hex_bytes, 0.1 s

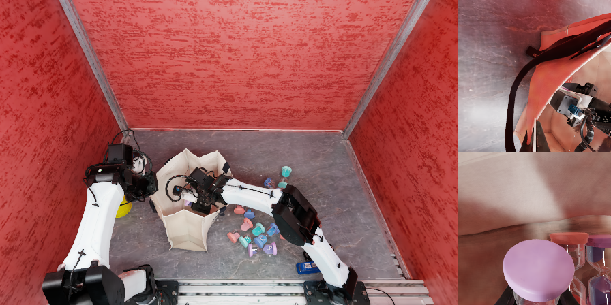R -111 841 422, -40 89 20, 19 -14 97, 35. L -236 682 397, 24 88 41, 92 -34 20, 2. Camera 888, 2 77 63, 100 -2 0

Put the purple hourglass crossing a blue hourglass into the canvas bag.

800800800800800800A78800800800800800800FFF
